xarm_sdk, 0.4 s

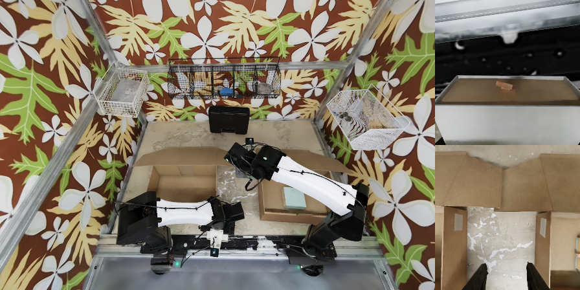R 250 -44 234, 50 1 -87, -1 -100 -1, 39. L 68 74 30, 1 -2 -100, 11 99 -2, 94. Camera -103 47 878, 59 4 -80, 2 -100 -4
right.set_servo_cartesian([250.3, -43.8, 233.8, -179.1, -29.7, -1.0])
right.set_gripper_position(353)
left.set_servo_cartesian([68.0, 74.0, 30.1, -178.9, 0.5, 174.0])
left.set_gripper_position(842)

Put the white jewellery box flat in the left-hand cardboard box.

right.set_servo_cartesian([250.3, -43.8, 233.8, -179.1, -29.8, -1.0])
right.set_gripper_position(357)
left.set_servo_cartesian([66.4, 82.3, 23.8, -180.4, 0.1, 174.0])
left.set_gripper_position(783)
